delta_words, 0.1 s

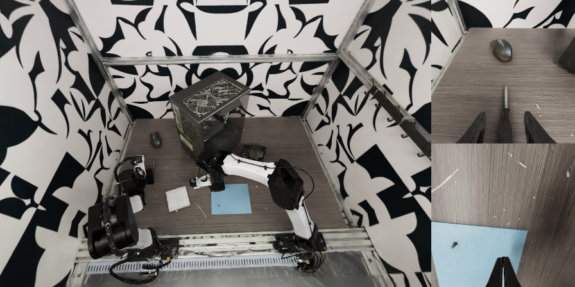R 5 828 355, -7 100 1, -16 -2 99, 3. L -330 797 439, -6 43 90, 100 1 6, 45. Camera 887, 1 80 60, 100 -1 0

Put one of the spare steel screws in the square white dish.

R left 46 up 7 near 8 cw 8 tipleft 6 close 3 L left 3 up 21 near 5 tipnear 6 cw 1 tipright 1
